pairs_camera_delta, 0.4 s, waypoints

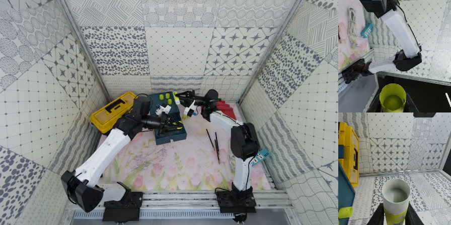R 46 -85 778, -99 -15 -8, 15 -61 -77, 24. L 42 64 616, 97 18 18, 25 -61 -75, 24. Camera 901, 0 -63 -77

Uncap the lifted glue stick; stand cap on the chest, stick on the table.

R: position x=+9 y=+1 z=+6 rotation rx=-8.4 ry=+0.6 rz=+5.7 grip=-24 | L: position x=-7 y=-15 z=+30 rotation rx=+11.2 ry=-0.4 rz=+1.9 grip=-24
